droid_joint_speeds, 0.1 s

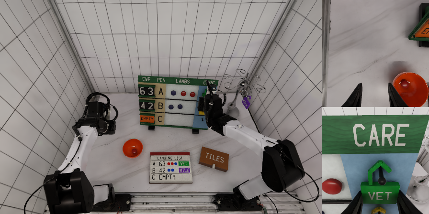R joints 25 87 60 7 30 9, 452 -191 254, 94 -12 -32, -12 -99 2, 51. L joints 6 73 60 -47 3 5, 316 327 175, 50 -1 -87, -1 -100 0, 39. Camera -142 57 885, 65 0 -76, 0 -100 -1

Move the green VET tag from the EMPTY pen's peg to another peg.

[0.00, 0.00, 0.00, 0.00, 0.00, 0.00, 0.25, 0.00, 0.00, 0.00, 0.00, 0.00, 0.00, 0.60]
